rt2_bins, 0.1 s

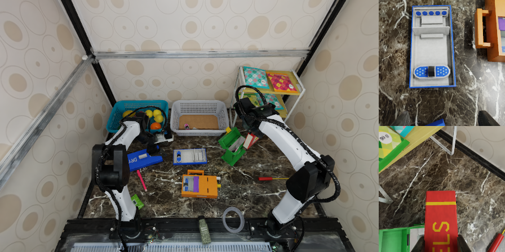R 380 -269 251, 44 -52 -73, -75 -66 2, 30. L 340 186 129, -1 -64 -77, -100 -1 2, 65. Camera -122 65 875, 64 0 -77, 0 -100 0

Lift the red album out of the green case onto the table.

0 127 118 122 128 129 129 255 128 128 128 128 128 128 75
